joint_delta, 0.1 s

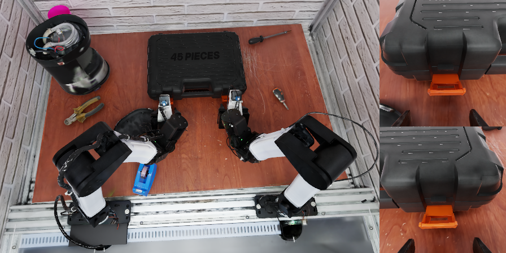R joints 37 103 27 42 32 19, 357 -153 44, 88 0 -48, 0 -100 0, 56. L joints -47 109 39 30 -42 -28, 349 85 38, 87 2 -49, 1 -100 -2, 57. Camera -21 19 856, 35 -2 -94, -4 -100 1

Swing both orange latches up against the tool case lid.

R486530524503475484499 L517519529497530510499
